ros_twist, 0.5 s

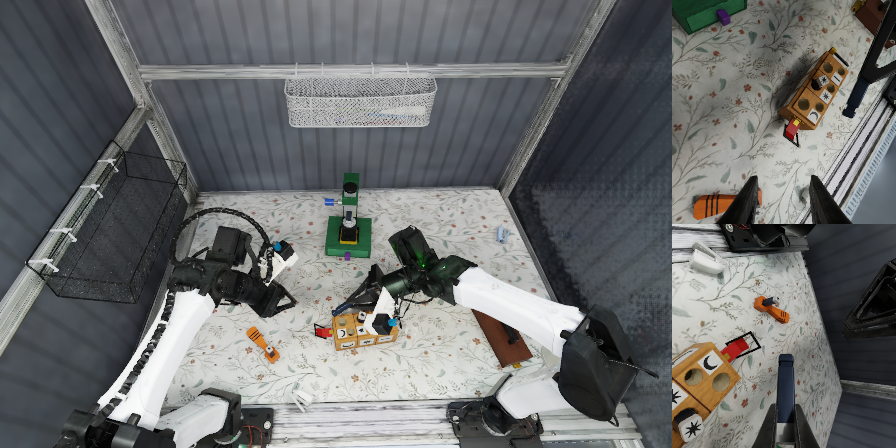R 210 13 194, -9 85 -52, 36 52 78, 13. L 216 165 209, 19 -59 -79, -69 -65 32, 35. Camera -122 54 880, 63 -1 -77, -2 -100 -1

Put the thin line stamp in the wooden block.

right_twist: {linear: {x: -0.007, y: -0.053, z: -0.015}, angular: {x: -0.68, y: -0.13, z: -0.25}}
right_gripper: {position: 0.000}
left_twist: {linear: {x: -0.001, y: -0.001, z: 0.001}, angular: {x: 0.00, y: 0.00, z: -0.01}}
left_gripper: {position: 0.035}
